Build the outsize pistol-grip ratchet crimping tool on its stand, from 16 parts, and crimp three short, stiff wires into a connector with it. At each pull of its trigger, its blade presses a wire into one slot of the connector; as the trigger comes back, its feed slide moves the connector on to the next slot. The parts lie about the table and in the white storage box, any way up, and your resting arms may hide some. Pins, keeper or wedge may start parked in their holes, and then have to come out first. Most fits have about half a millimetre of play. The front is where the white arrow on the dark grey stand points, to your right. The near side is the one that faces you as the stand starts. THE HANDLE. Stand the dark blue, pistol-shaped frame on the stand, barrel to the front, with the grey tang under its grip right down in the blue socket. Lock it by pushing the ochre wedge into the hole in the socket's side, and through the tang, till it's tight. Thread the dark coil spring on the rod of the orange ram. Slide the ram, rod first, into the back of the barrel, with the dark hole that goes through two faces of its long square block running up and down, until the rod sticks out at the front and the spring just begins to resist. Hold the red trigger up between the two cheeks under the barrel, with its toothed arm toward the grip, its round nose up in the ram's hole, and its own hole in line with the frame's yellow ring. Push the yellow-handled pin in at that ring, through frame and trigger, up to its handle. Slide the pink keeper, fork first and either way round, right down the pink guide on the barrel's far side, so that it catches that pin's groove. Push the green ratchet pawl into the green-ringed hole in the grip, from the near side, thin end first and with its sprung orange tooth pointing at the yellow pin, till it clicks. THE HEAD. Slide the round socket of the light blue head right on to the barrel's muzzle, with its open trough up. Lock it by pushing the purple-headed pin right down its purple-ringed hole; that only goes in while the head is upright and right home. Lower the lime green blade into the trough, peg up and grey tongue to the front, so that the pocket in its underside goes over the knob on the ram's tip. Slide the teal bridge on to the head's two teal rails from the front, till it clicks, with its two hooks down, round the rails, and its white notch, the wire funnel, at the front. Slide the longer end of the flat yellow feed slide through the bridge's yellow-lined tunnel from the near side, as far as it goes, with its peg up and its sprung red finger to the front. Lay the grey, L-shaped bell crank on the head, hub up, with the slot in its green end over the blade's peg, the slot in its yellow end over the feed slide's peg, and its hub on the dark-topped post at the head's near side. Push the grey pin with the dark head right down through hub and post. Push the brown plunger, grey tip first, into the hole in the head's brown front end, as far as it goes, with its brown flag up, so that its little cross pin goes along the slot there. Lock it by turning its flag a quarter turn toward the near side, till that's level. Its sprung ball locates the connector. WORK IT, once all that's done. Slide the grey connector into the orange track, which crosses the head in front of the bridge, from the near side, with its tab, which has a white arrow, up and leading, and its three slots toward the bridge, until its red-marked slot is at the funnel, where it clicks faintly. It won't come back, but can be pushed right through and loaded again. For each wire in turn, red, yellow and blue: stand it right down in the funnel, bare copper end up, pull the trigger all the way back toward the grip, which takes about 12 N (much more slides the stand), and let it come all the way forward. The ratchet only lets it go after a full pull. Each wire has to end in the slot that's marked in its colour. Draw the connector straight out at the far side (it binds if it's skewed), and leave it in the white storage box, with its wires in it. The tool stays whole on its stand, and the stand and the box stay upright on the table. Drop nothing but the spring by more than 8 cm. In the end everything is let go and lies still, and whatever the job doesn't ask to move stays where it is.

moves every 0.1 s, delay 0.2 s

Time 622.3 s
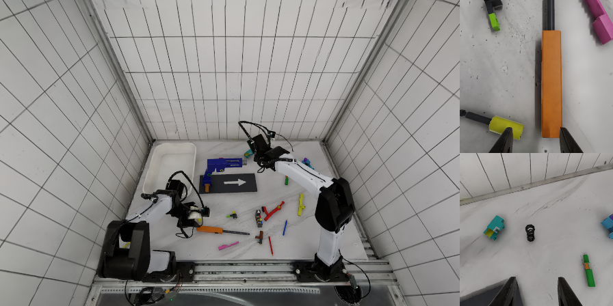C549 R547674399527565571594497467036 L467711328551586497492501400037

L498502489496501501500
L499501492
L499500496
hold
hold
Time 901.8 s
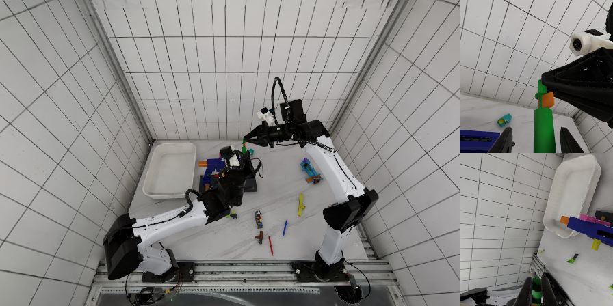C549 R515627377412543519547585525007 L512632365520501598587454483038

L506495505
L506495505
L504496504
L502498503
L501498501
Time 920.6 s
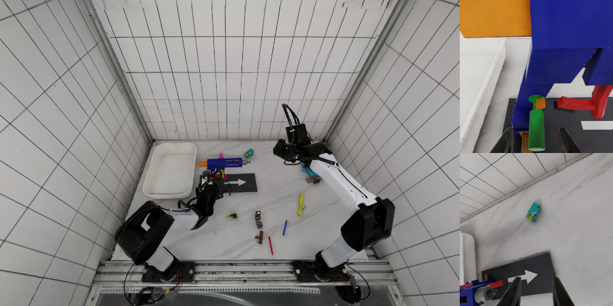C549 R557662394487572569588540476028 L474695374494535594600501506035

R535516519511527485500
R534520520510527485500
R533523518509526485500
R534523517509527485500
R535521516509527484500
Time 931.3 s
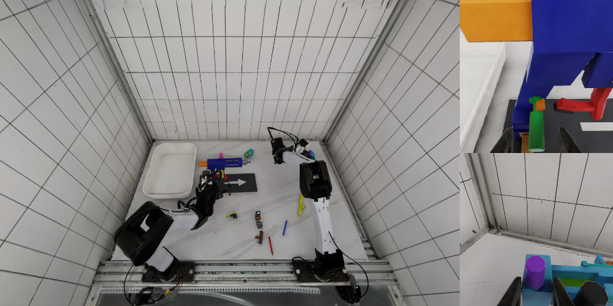C549 R610696418595516527527499404027 L474695374494534594600501506035

R500504502
R500505501
R500506500
R500506500
R500505500
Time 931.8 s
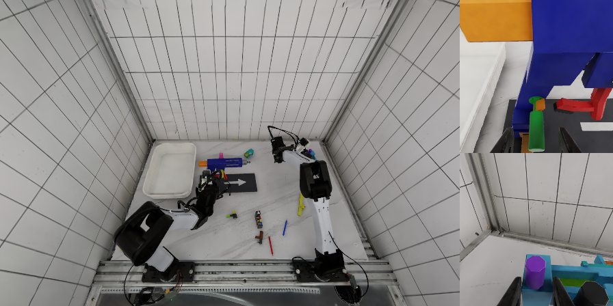C549 R610695419595517527527501404027 L474695374494534594600501506035

R500504499
R500504499
R500504499
R499493497492497503490
R497483494484494506490
R493478491479491509490
R490470490478490512490
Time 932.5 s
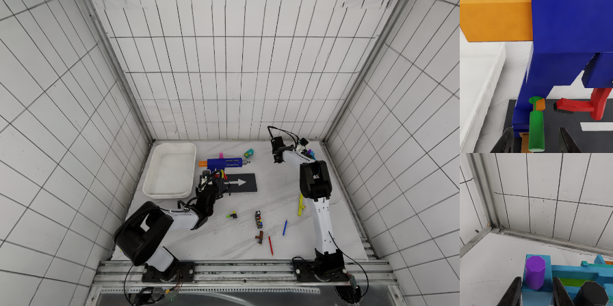C549 R609697418594521528529495404027 L474695374494534594600501506035

R488465490480489513490
R488468489480489513490
R488476484478488513490
R487482482478488513490
R485486481478487513490
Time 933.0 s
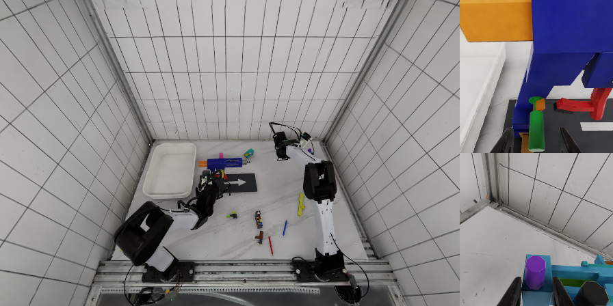C549 R606691414585544529543474414027 L474695374494534594600501506035

R484485480479487514490
R482486479480486514490
R480486478481486515490
R479488476482486515490
R478492474481485515490
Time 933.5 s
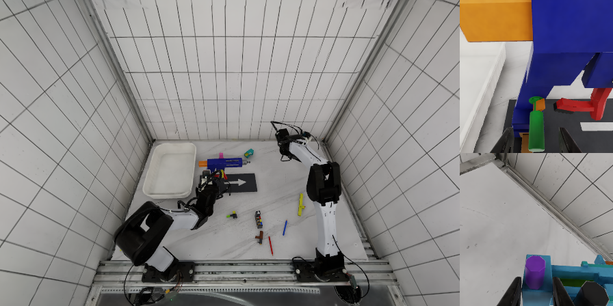C549 R602691408574563526558462428027 L474695374494534594600501506035

R477495473481485515490
R476499470481484515490
R475504467481484516490
R474506465481484517490
R472507465482484517490
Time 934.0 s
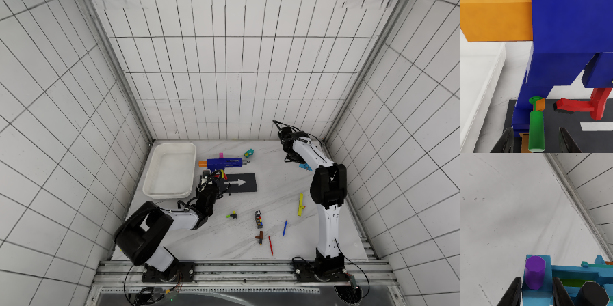C549 R595692398555581518576460449027 L474695374494534594600501506035

R471508465482484518490
R470510463482484519490
R470511462483484519490
R469513460484484520490
R468513460485484521490
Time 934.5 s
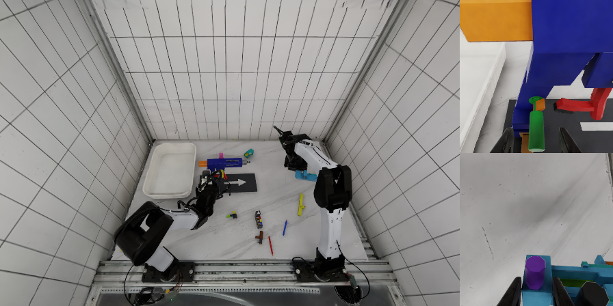C549 R588698388538592507589466469027 L474695374494534594600501506035

R467514461486484522490
R466516464487484523490
R472509475492488518490
R473511476493489517490
R473513475494490517490
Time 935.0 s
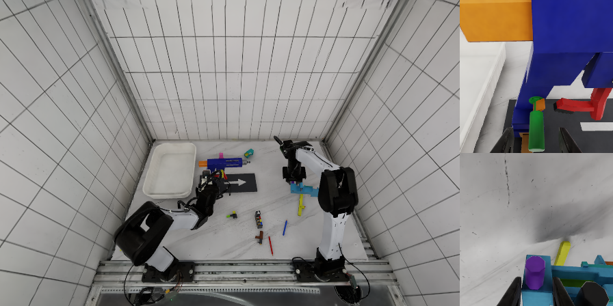C549 R579707373516598491598483490027 L474695374494534594600501506035

R477511477495492515490
R481514482496494513490
R483516488498495511490
R483523487497496511490
R482528487496497511490
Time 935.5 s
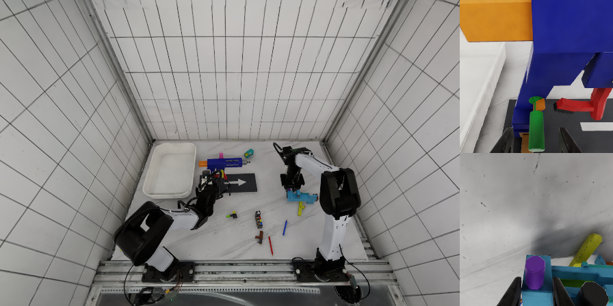C549 R577710368510599489599490498027 L474695374494534594600501506035

R483531486494499511490
R483533485493500511490
R484534484492500511490
R485535483491501511490
R485537482490501511490
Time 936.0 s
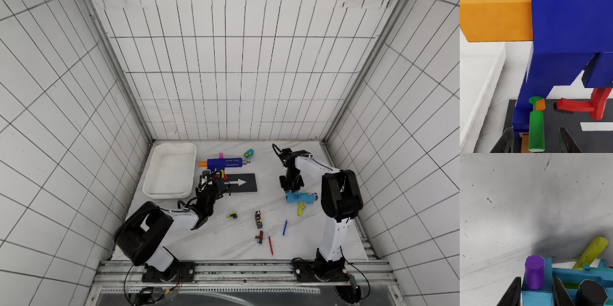C549 R576712367510599492599490502027 L474695374494534594600501506035

R486538481489501511490
R486539480488501511490
R487538480488502510490
R487537479488502510490
R487537479488502510490
